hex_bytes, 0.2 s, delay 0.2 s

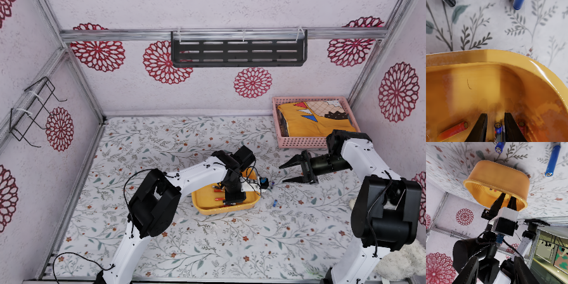R 215 707 435, -85 52 6, 14 34 -93, 39. L 74 849 426, 26 96 2, 2 1 -100, 19. Camera 882, -2 78 63, 100 3 0

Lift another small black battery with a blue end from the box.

8008008008008008008DB803803803800800800C86
